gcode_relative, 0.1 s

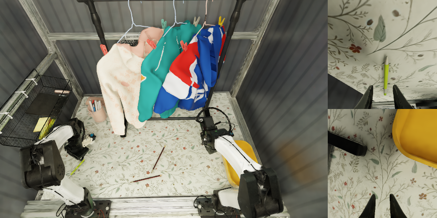R 277 -302 98, 36 -23 -91, -90 -34 -27, 21. L 235 409 53, -16 22 -96, -50 -86 -11, 27. Camera -125 -58 889, 64 0 -77, -2 -100 -1

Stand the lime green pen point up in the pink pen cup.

T1 G91 G1 X0.0 Y0.0 Z0.0 A0.0 B0.0 C0.0 S21.9
T2 G91 G1 X0.4 Y-0.2 Z-2.9 A0.0 B0.0 C0.0 S27.8
